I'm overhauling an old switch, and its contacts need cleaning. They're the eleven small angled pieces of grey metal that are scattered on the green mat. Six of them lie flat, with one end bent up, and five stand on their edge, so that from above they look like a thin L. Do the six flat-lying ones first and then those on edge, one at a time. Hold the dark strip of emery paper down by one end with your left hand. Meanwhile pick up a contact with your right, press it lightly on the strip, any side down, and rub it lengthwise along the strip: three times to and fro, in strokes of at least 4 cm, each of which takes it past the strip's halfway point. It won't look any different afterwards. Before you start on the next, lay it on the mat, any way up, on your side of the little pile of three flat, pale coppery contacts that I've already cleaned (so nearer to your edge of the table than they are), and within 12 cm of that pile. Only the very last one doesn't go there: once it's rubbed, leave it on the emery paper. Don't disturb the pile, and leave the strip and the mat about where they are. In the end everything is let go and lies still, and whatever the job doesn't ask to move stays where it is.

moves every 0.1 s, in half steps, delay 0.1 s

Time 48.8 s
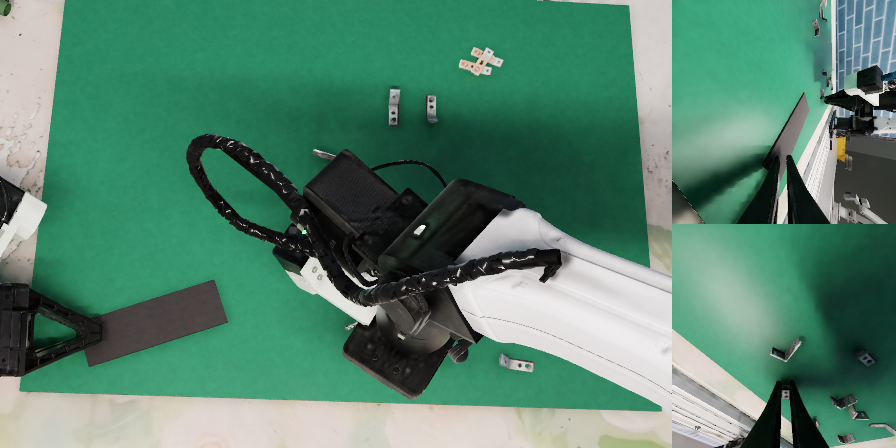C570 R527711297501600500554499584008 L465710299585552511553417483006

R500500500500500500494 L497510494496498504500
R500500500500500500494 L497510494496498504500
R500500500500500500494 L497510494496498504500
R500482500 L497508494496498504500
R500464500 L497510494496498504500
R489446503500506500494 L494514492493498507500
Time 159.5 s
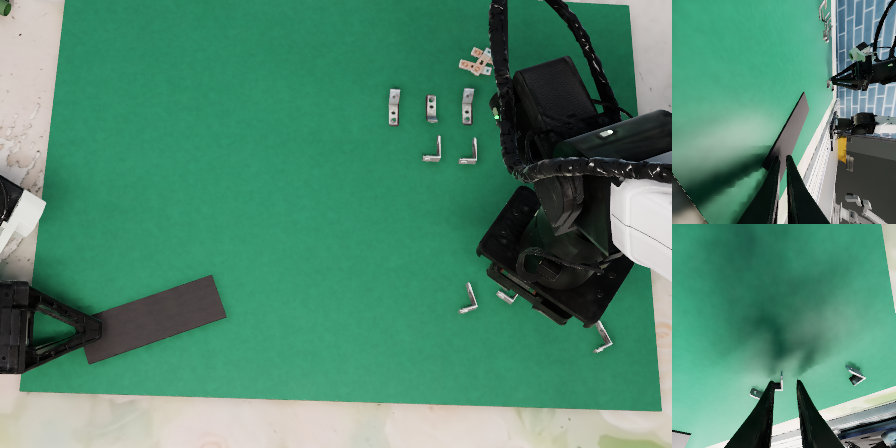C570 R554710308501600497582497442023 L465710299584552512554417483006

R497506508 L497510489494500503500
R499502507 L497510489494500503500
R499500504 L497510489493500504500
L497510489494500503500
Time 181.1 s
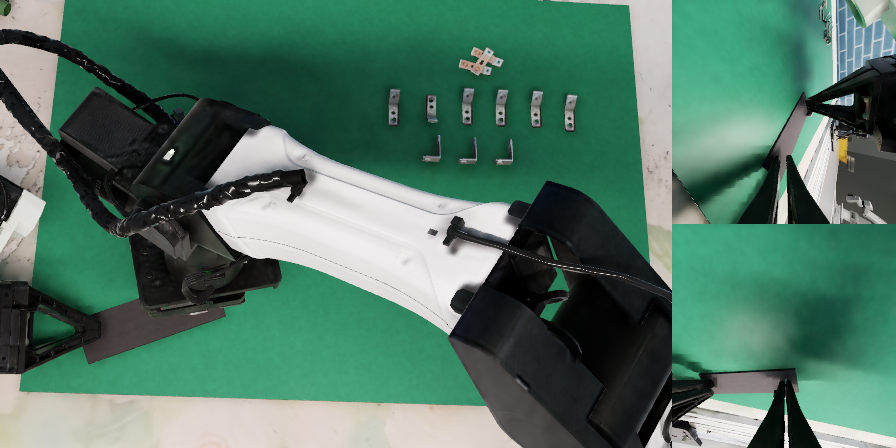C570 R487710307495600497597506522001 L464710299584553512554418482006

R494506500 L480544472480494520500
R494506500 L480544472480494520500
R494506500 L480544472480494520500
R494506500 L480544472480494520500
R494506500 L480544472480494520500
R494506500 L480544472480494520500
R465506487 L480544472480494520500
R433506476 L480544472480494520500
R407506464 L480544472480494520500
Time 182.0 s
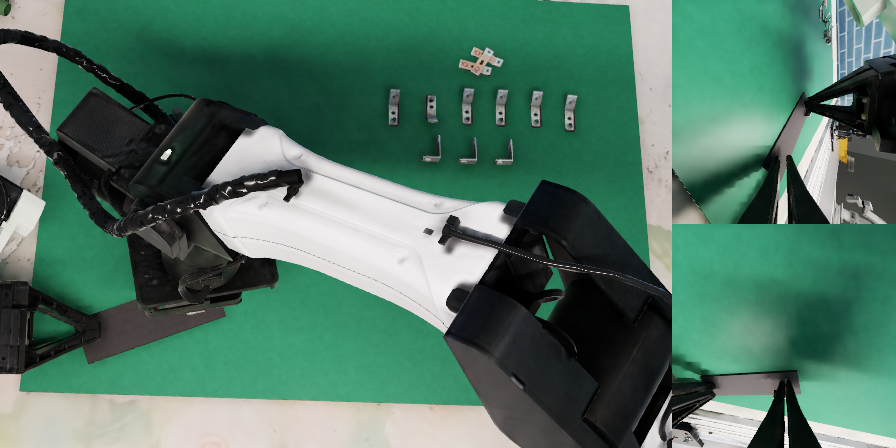C570 R485711307495600497598506521001 L464710299584553512554418482006

R397506454 L480544472480494520500
R422506459 L480544472480494520500
R448506471496504501500 L480544472480494520500
R477506483494504500500 L480544472480494520500
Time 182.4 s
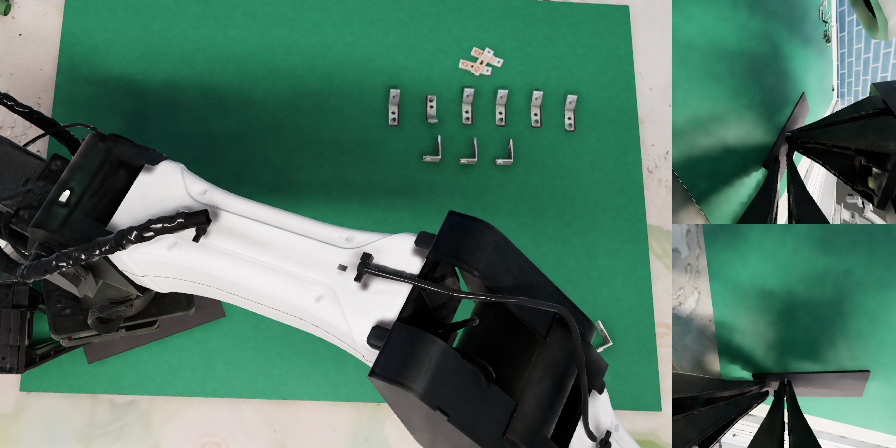C570 R470711301493600498597507523001 L464710299584553512554418483006

R490506490 L480546472480494520500
R535506510 L480544472480494520500
R579508528497502497500 L480544472482494521500
R610508539 L480544472482494521500
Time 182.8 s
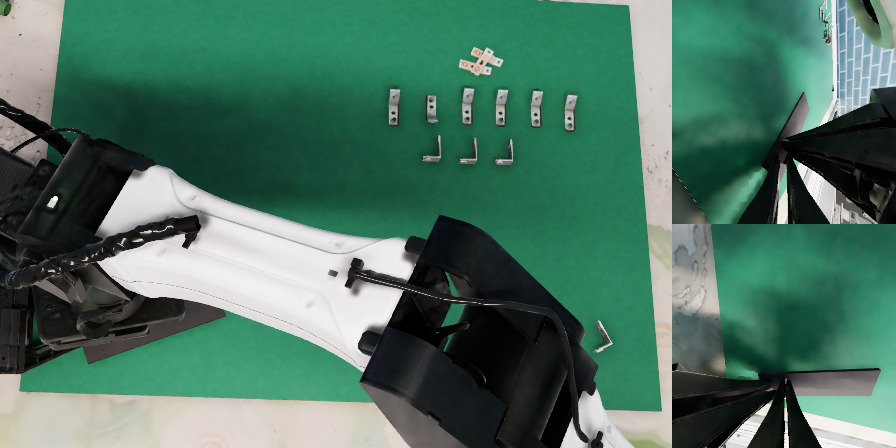C570 R470711301491600497597509522001 L464710299584553512554418483006

R632506549497500492500 L480544472480494520500
R610506545499500490500 L480544472480494520500
R585506534501498490500 L480546472480494520500
R517506503501496490500 L480544472480494520500
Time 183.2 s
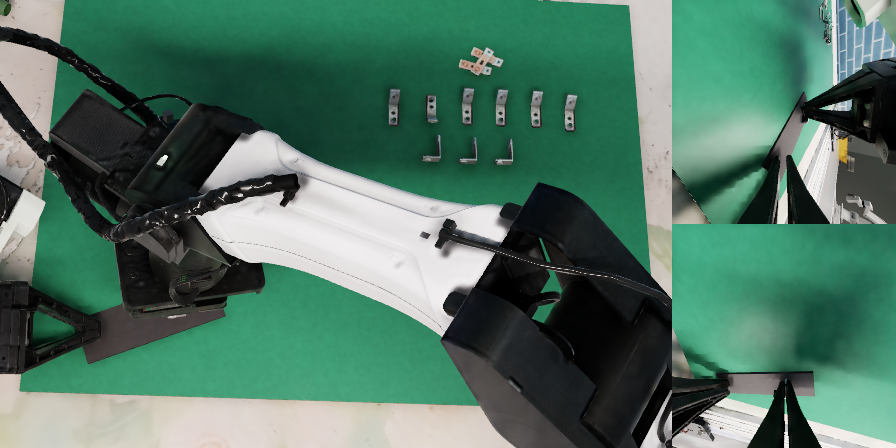C570 R484711306489599495597512520001 L464710299584553512554418483006

R466506480503496489500 L480544472482494518500
R428506465503498489500 L480546472482494521500
R398506452501498493500 L480544472482494521500
R414506454 L480546472480494520500
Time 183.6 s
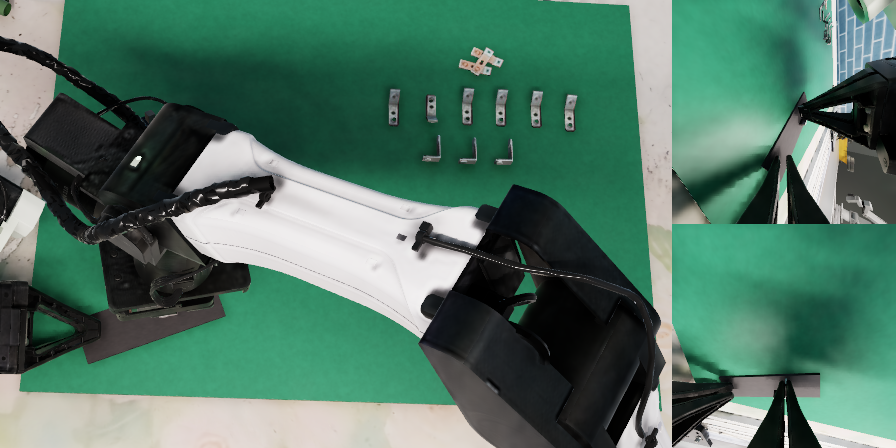C570 R478711305493600497597508522001 L464710299584553512554418483006

R440506466497504497500 L480544472480494520500
R477506483496506499500 L480544472482494518500
R493508493496506499500 L480544472482494518500
R538508513 L480544472480494520500
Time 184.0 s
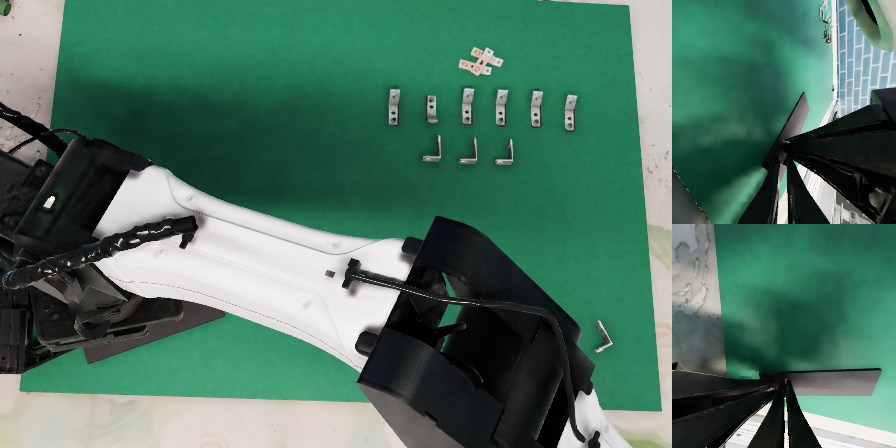C570 R469711301493600497597507523001 L464710299584553512554418483006

R582508531497502497500 L480544472482494521500
R610508539 L480544472482494521500
R633506550497502492500 L480544472482494518500
R610506545500500489500 L480544472482494518500
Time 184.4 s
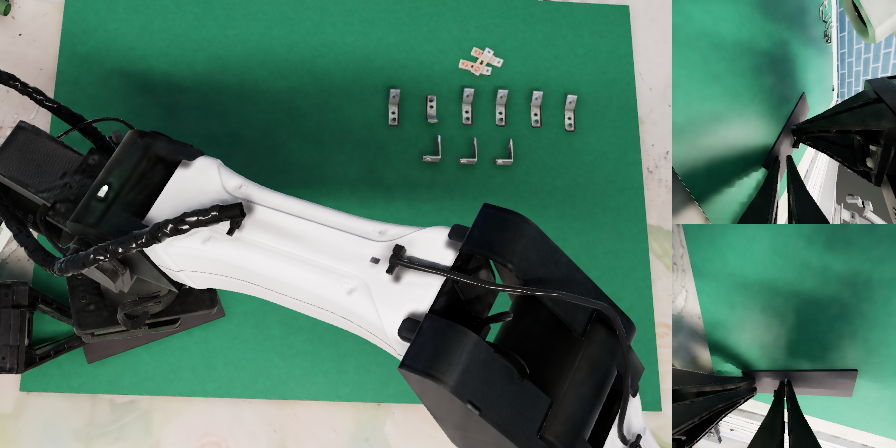C570 R477711303489599496597512521001 L464710299584553512554418483006

R588506534501498490500 L480546472480494520500
R517506503501496490500 L480544472482494518500
R466506480504496490500 L480544472482494518500
R428506465503498489500 L480544472482494521500
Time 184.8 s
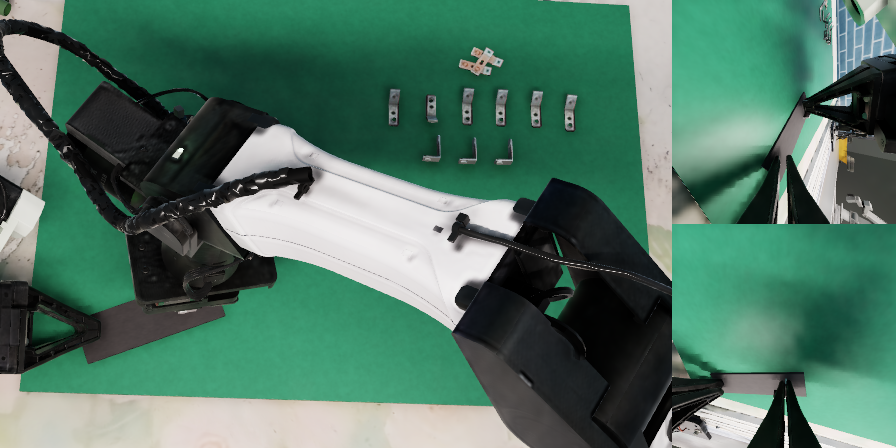C570 R485711307490599495597511520001 L464710299584553512554418483006

R397506454501500493500 L480544472482494521500
R412506455 L480544472483494520500
R440506466496504499500 L480546472482494518500
R477508483496506499500 L480544472480494520500
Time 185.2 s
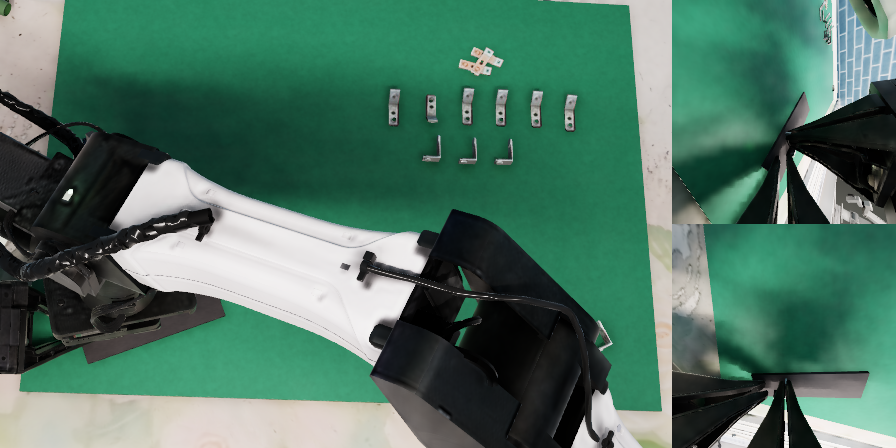C570 R470711301492600498597508524001 L464710299584553512554418483006

R491508492496506499500 L480544472480494520500
R538508510 L480544472483494520500
R581508529497502497500 L480544472483494520500
R612508541 L480544472483494520500
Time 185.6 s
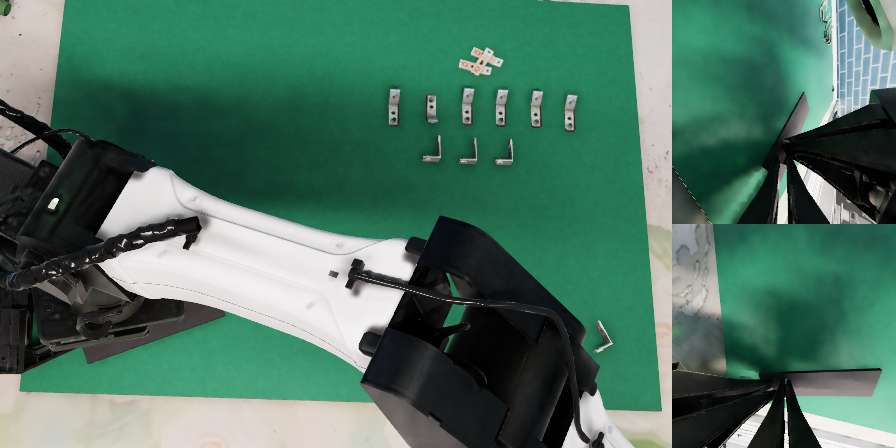C570 R470711301491600498597509522001 L464710299584553512554418483006

R633506550497500492500 L480544472480494520500
R612506546500500489500 L480546472480494520500
R585506534501498490500 L480544472482494518500
R542506514501496490500 L480544472480494520500
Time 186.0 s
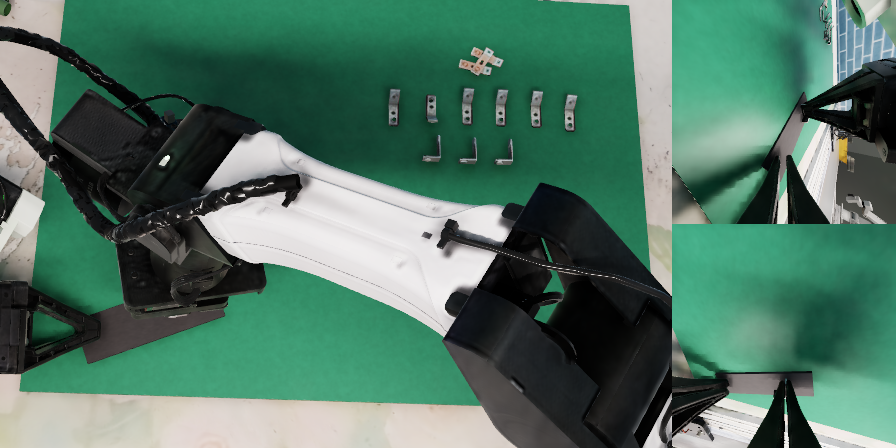C570 R484711307489599495597512520001 L464710299584553512554418483006

R518506501503496489500 L480544472482494521500
R517506500503498489500 L480544472482494521500
R518506501503500489500 L480544472482494521500
R520506506503500489500 L480544472482494521500
R520506506503500489500 L480544472482494521500
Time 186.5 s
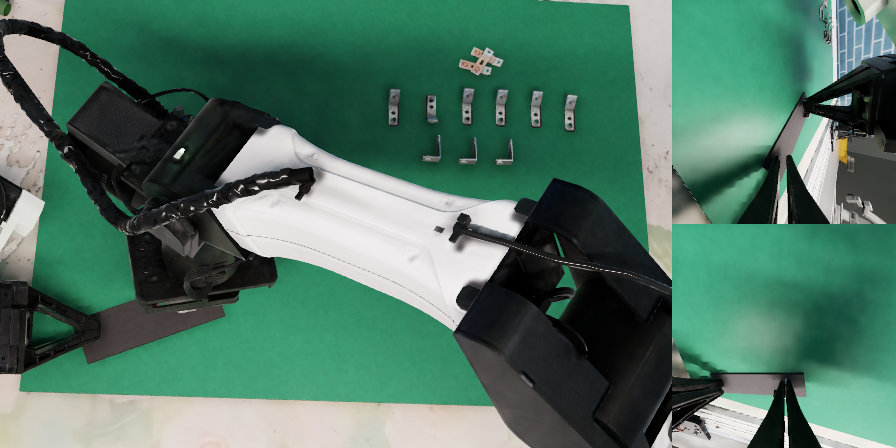C570 R485711307489599495597512521001 L464710299584553512554418483006

R518506504501500490500 L480544472480494520500
R518506504501500490500 L480546472482494518500
R517506503501500490500 L480546472482494518500
R517506503501500490500 L480544472482494518500
R513504501501500493500 L480544472480494520500
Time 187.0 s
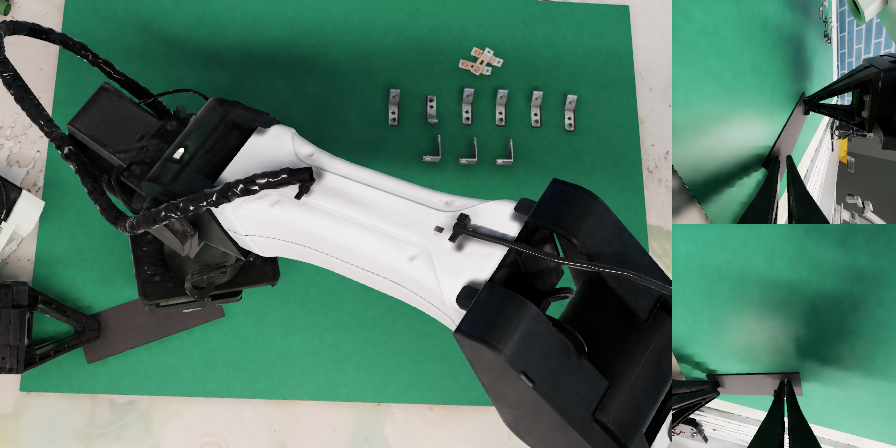C570 R486711308491600496597510521001 L464710299584553512554418483006

R508504500 L480546472480494520500
R506504500 L480544472483494520500
R506504500 L480544472483494520500
R506504500 L480544472482494521500
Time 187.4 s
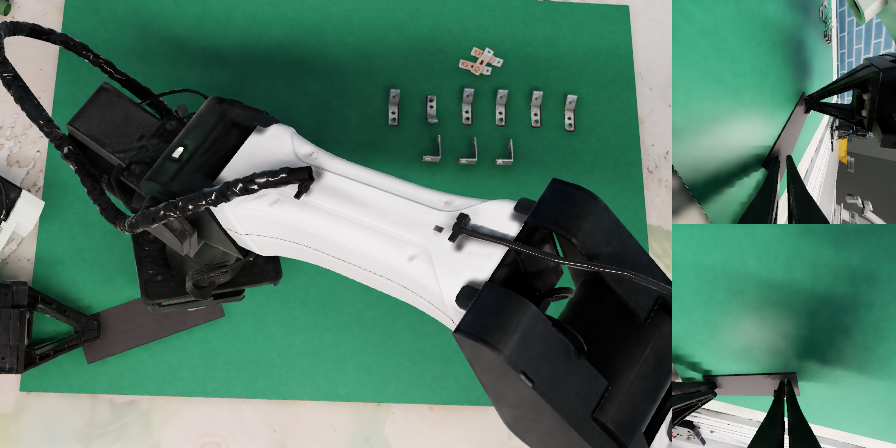C570 R487711308492600497597508521001 L464710299584553512554418483006

R501504499 L480544472482494521500
R501504499 L480544472483494520500
R501480499 L480544472482494518500
R501458499 L480546472480494520500
R508440503 L484540476483494517500
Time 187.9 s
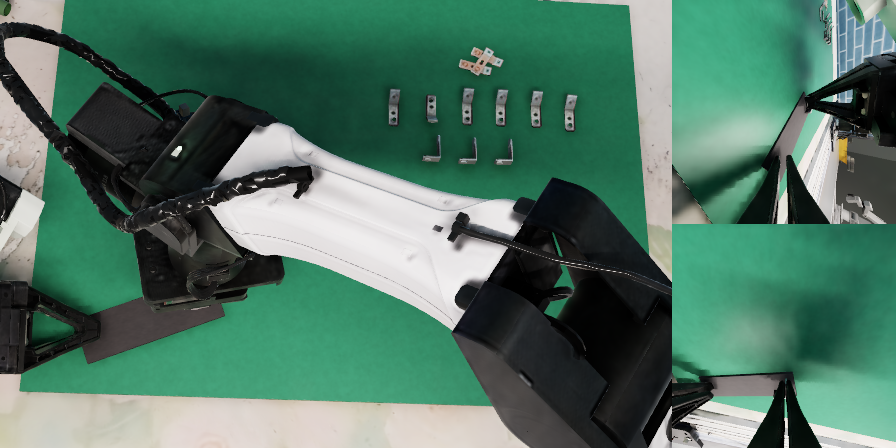C570 R488710308495600497598505521001 L464710299584553512554418483006

R504424510499502507500 L487534479486496514500
R526428525500504511500 L490526482489498511500
R550430538503506514500 L496520484490498507500
R588438556504510516500 L497514486492500506500
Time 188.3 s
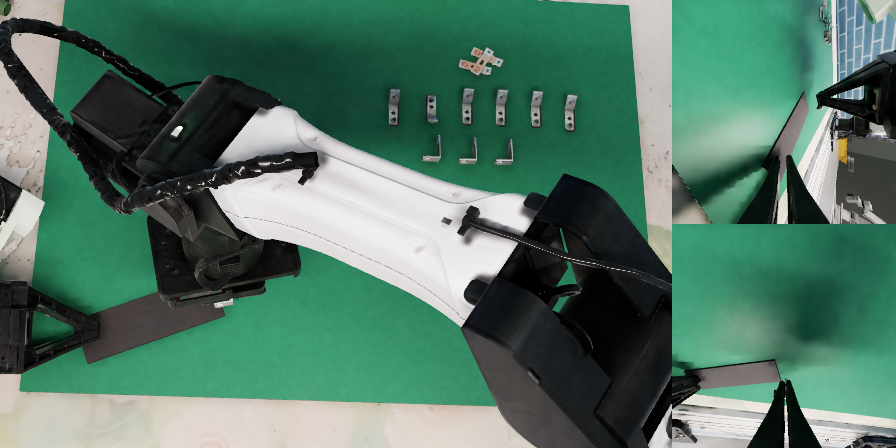C570 R494707309502600494598499520001 L464710299584553512554418483006

R613444565507512516500 L500508489493500501500
R632452574509512514500 L500508489493500501500
R638460580510510513500 L500508489493500501500
R640464583513508513500 L500510489493500501500
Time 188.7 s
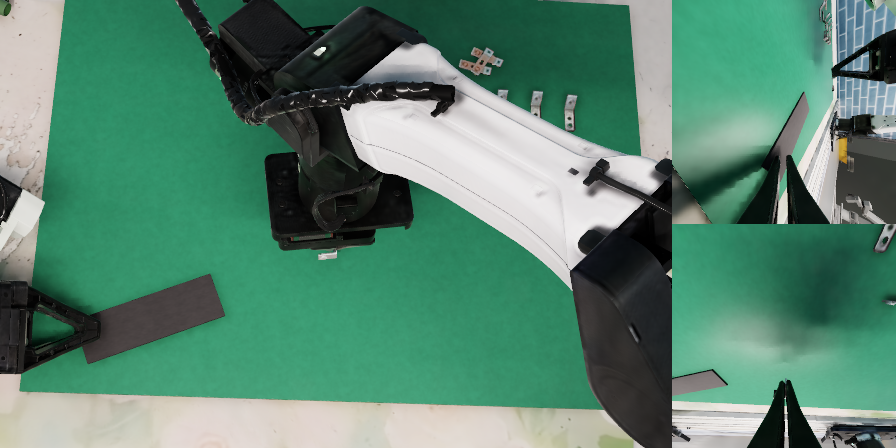C570 R517704318504600492599497510001 L464710299584553512554418483006

R640466586514506514500 L500510489493500501500
R633466584516504513500 L500510489494500503500
R628468584517502511500 L500508489493500501500
R604478575517500511500 L500508489493500501500
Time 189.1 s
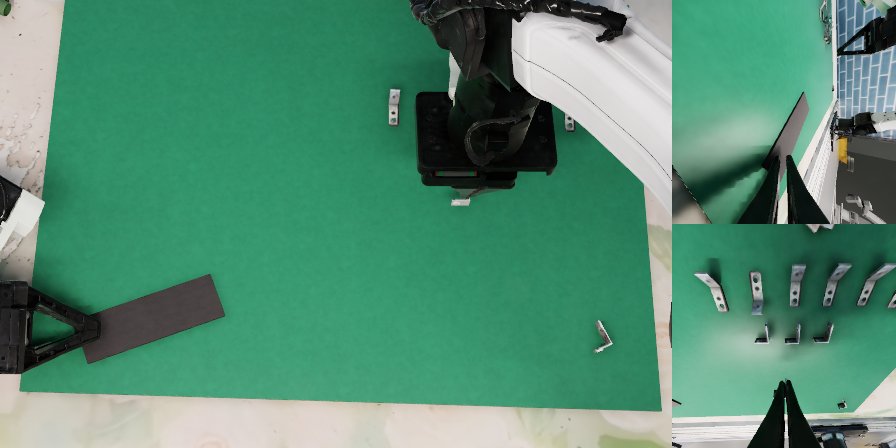C570 R545704330505599491600495500001 L464710299584553512554418483006

R584490569518498510500 L500510489493500501500
R548502559518496510500 L500510489493500501500
R523512554517494511500 L500508489494500503500
R497514545518494513500 L500508489494500503500
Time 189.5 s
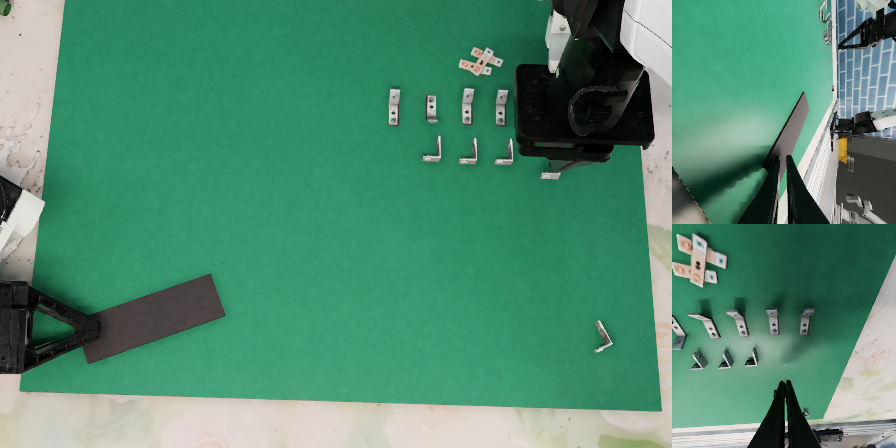C570 R562706336506599491600494496001 L464710299584552512554418483006

R487512538518496513500 L500508489494500503500
R485508533517498511500 L500510489493500501500
R485508527514500511500 L500510489493500501500
R486506526514500511500 L500508489493500501500
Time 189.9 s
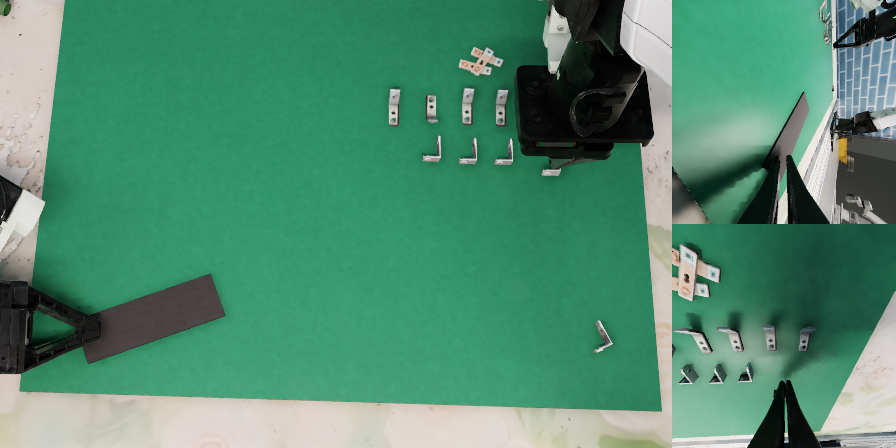C570 R562709338506600493600494499001 L464710299584552512554418483006

R485504524514502511500 L500508489493500501500
R485500524513502513500 L500508489494500503500
R485498524513502513500 L500508489494500503500
R486496523513502513500 L499510487493500504500
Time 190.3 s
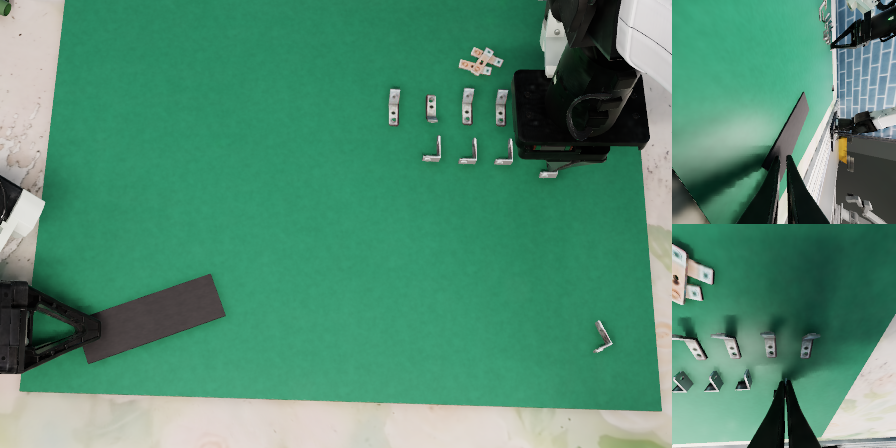C570 R562711338506600494600494499001 L464710299584552512554418483006

R486494523513502513500 L500510489494500503500
R485492521513502513500 L499510487492500503500
R485490521511502511500 L499510487492500503500
R485490521511502511500 L499508487492500503500
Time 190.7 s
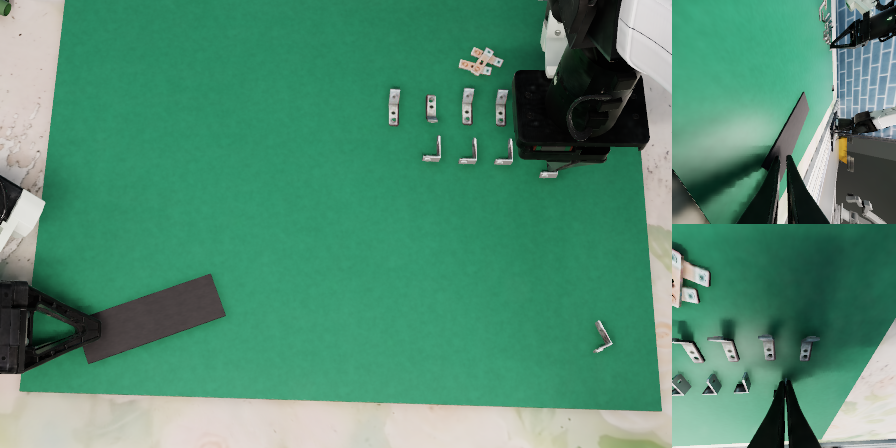C570 R563711338506600494600494499001 L464710299584552512554418482006

R486490520511500511500 L499508487492500503500
R486490517510500510500 L500510489493500501500
R486490517511500508500 L499510487492500503500
R486490517510500507500 L499510487492500503500
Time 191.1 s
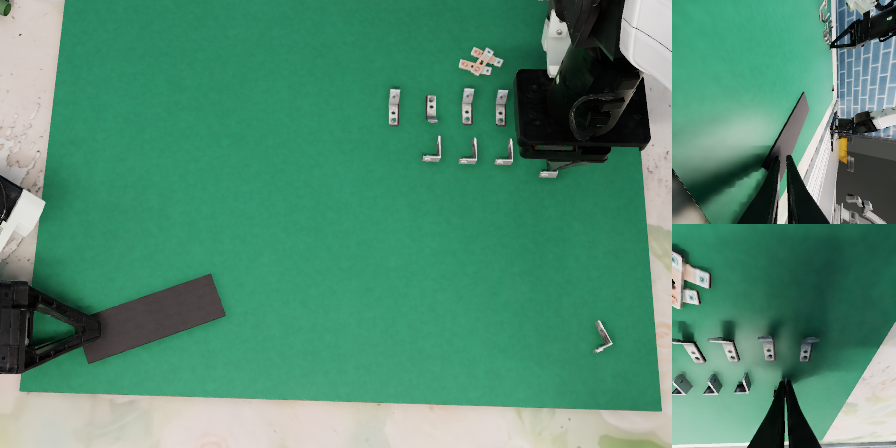C570 R562711339504600494600496499001 L464710299584552512554418482006

R487490516510500507500 L499510487493500504500
R490490513507500504500 L499510487492500503500
R496492507 L499508487492500503500
R501492499 L499510487492500503500
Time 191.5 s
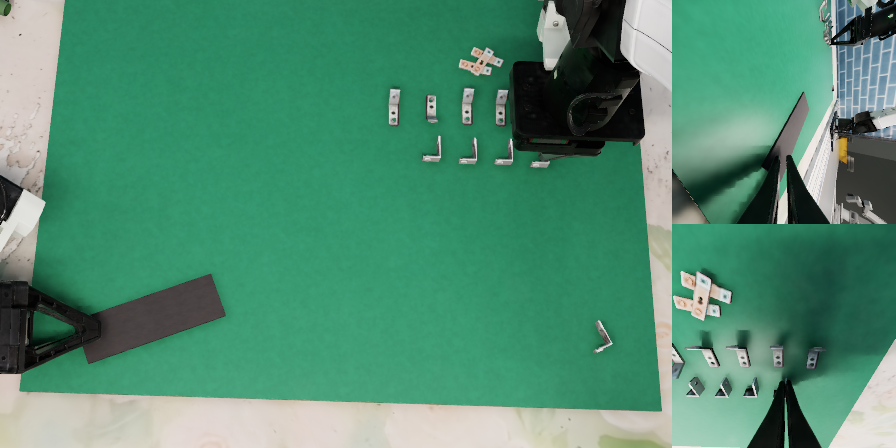C570 R561711341500600499600500498001 L464710299584552512554418482006

R504492493 L499510487492500503500
R506492491 L499508487492500503500
R506496491 L499510487492500503500
R506498491 L499510487492500503500
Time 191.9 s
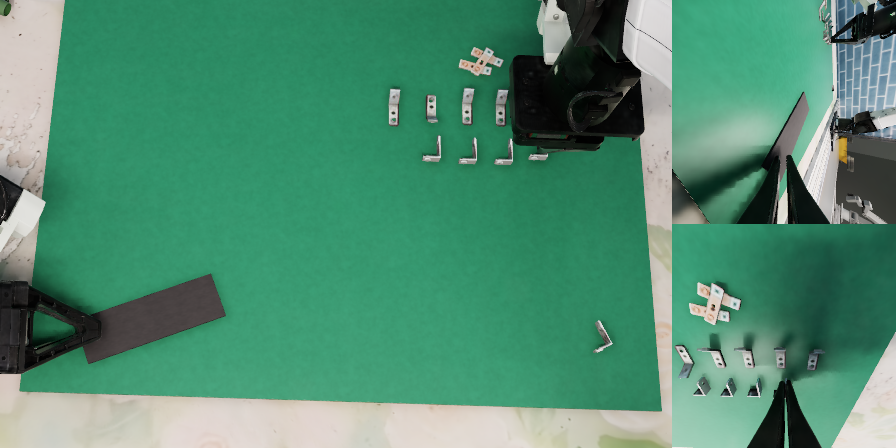C570 R560710342500600501600500498001 L464710299584552512554418482006

R504500493 L499508487493500501500
R504500496 L499508487493500501500
L499508487492500503500
L499510487492500503500
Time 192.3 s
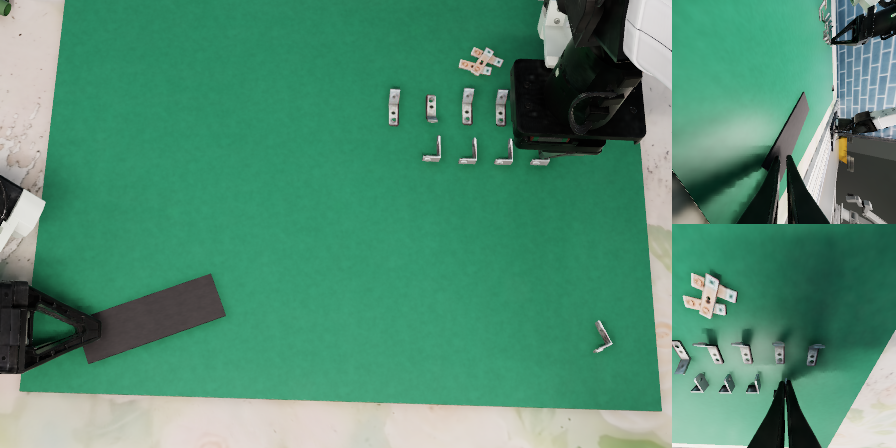C570 R561710341500600499600500498001 L464710299584552512554418482006

L499510487492500503500
L497508489493500501500
L499510487492500503500
R500498503500500500514 L499510487492500503500
R499498501500500500514 L499508487494500503500
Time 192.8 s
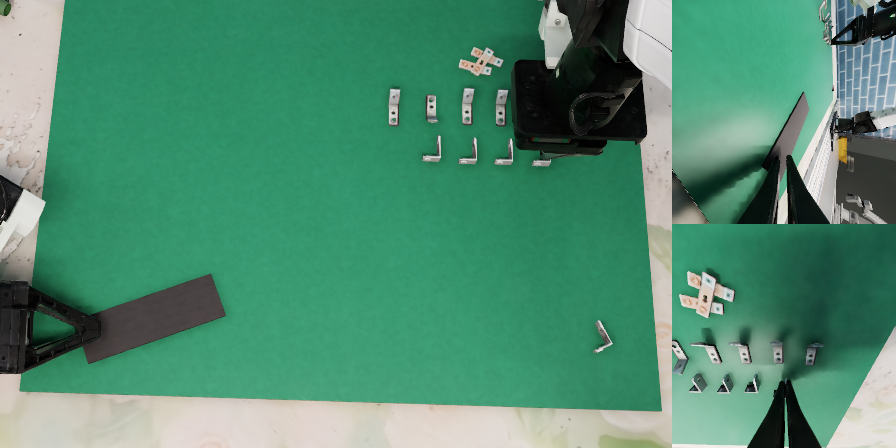C570 R561710341501600499600499498002 L464710299584552512554418482006

R499482501501500501510 L499510487492500503500
R499466504 L499510487492500503500
R501450490501496501500 L499510487492500503500
R504440476503492500500 L499508487493500501500
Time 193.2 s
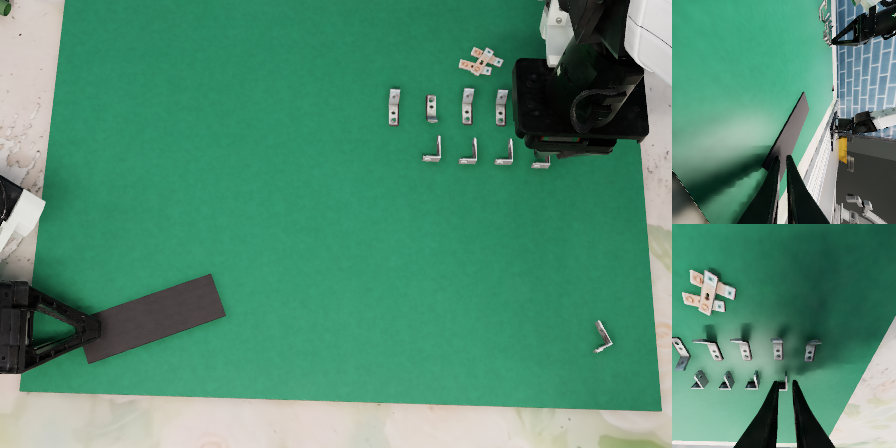C570 R561709341501600498600499498014 L464710299584552512554418482006

R514448432500478500500 L499510487492500503500
R522462395500468500500 L499510487492500503500
R531498356494456500510 L499510487492500503500
R535524346493450499510 L499510487492500503500
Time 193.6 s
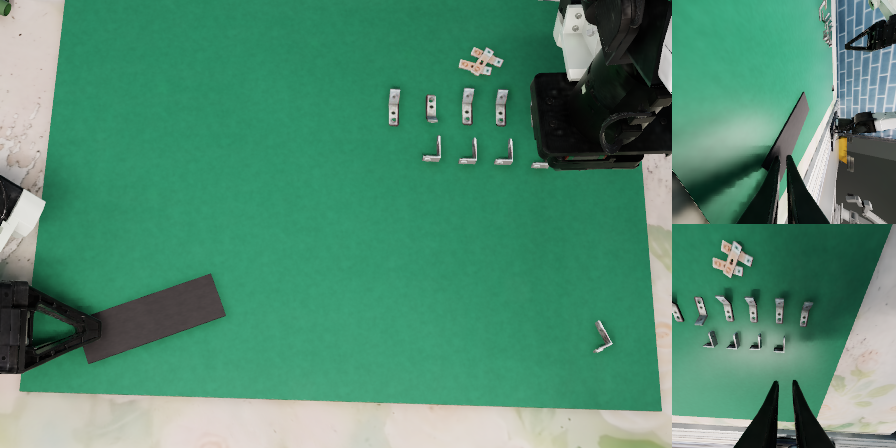C570 R563700331500600501600499508016 L464710299584552512554418482006

R535532357496448499505 L499508487493500501500
R529530374500448500500 L499510487492500503500
R522520415503458503500 L499510487492500503500
R515516442503466503500 L499508487493500501500
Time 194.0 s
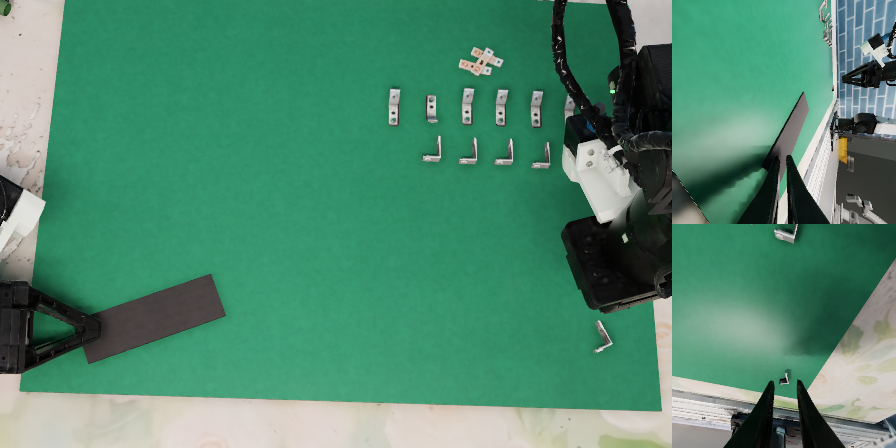C570 R568702306501600498595499530023 L465710299584552512554418482006

R507516473500478500500 L499508487493500501500
R501518484497486500500 L499510487492500503500
R500514494497492500500 L499510487492500503500
R500514494 L499510487492500503500
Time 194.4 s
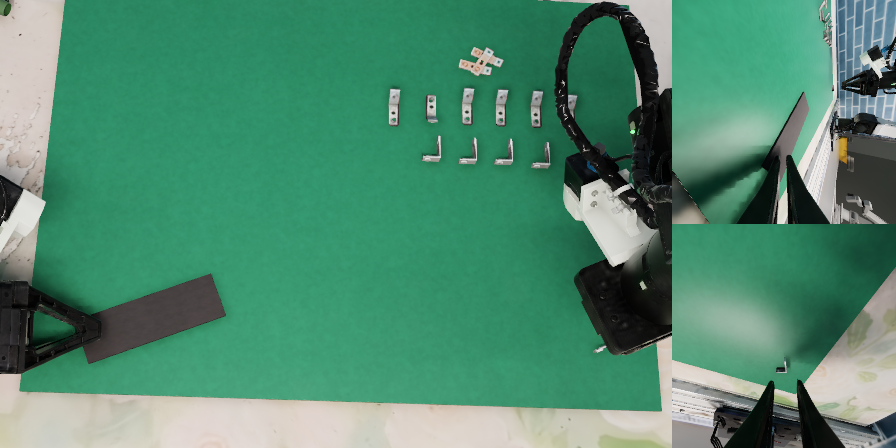C570 R570703301501600501592499539023 L465710299584552512554418482006

R500514494 L499510487492500503500
R500514494 L499510487492500503500
R500512494 L499510487492500503500
R500508497 L499510487492500503500
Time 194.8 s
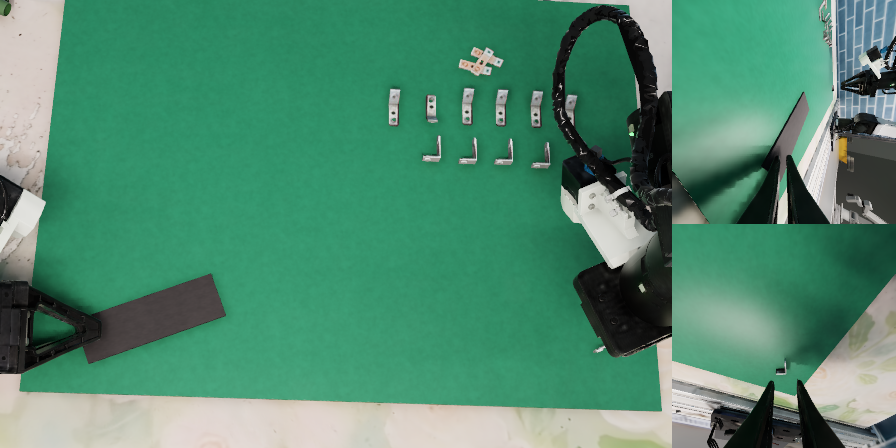C570 R570703301501600501591499540023 L465710299584552512554418482006

R499506499 L499508487493500501500
R499504499 L499510487493500501500
L499510487492500503500
L499510487492500503500
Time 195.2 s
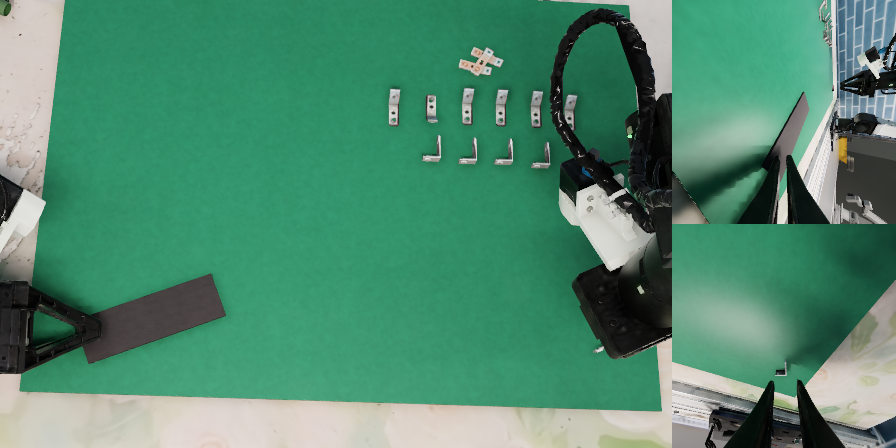C570 R570704301501600500591499541023 L465710299584552512554418482006

L499508487493500501500
L497510489492500503500
R499508499499496501500 L499510487492500503500
R500516500499494501500 L499510487493500501500
R500528500499494501500 L499508487493500501500
R499534504 L499510487492500503500
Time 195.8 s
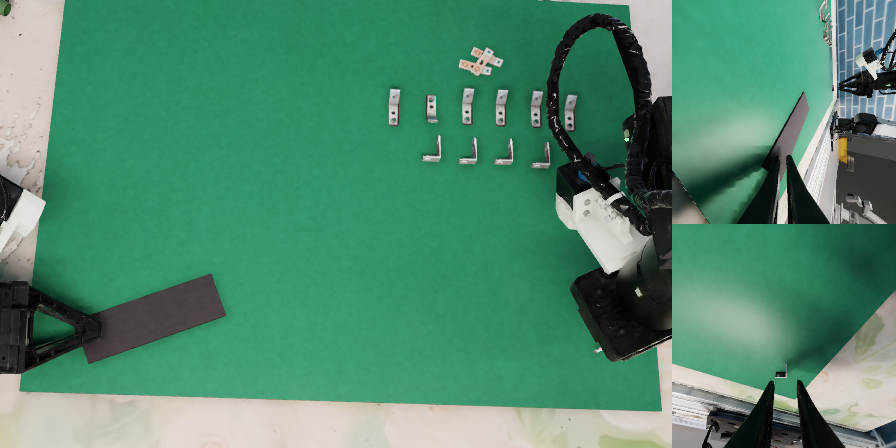C570 R570706300501600499590499543023 L465710299584552512554418482006

R499530507 L499510487492500503500
R499524510 L499510487492500503500
R497512511 L499510487492500503500
R499506510 L499508487493500501500
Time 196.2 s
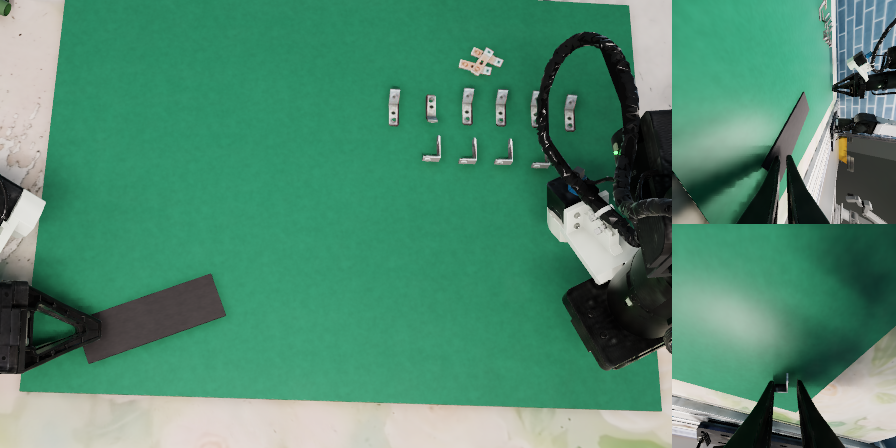C570 R570711300501600498590500544023 L465710299584552512554418482006

R499502507 L497510489493500504500
R499500504 L499510487492500503500
L499510487492500503500
L499510487493500501500
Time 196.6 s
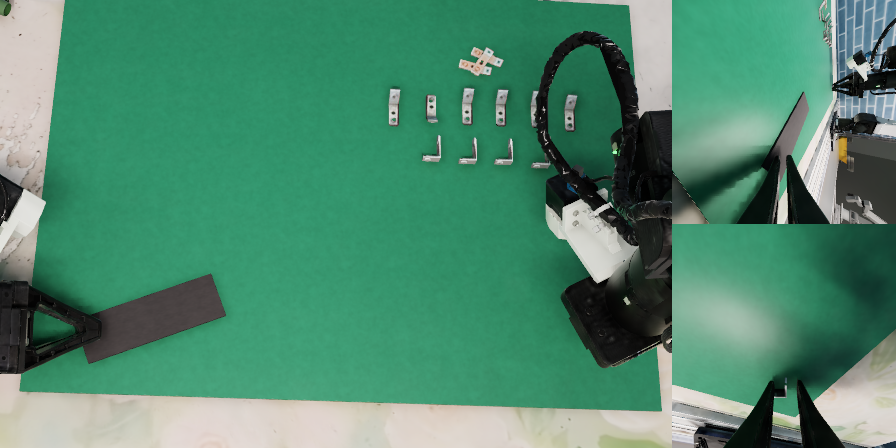C570 R570711301501600499590499544023 L465710299584552512554418482006

L497510489494500503500
L499510487492500503500
L499510487492500503500
L499510487493500504500
R500500500500500500477 L499510487493500504500
R500500500500500500477 L499510487492500503500
R500500500500500500493 L497508489493500501500
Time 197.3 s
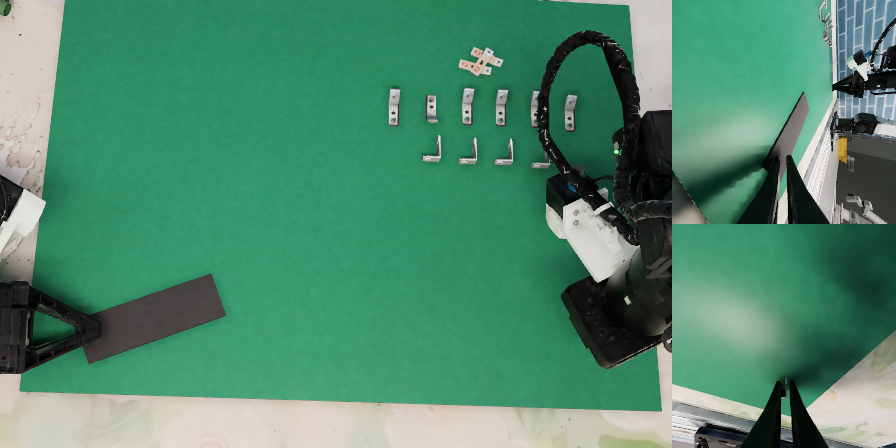C570 R570711301501600499590500544004 L465710299584552512554418482006

L499510487492500503500
L499508487493500501500
L499510487493500501500
R500482500 L499510487493500504500
R500464500 L499510487492500503500
R490446501 L494514486492498506500
R482432507 L491520483489498509500
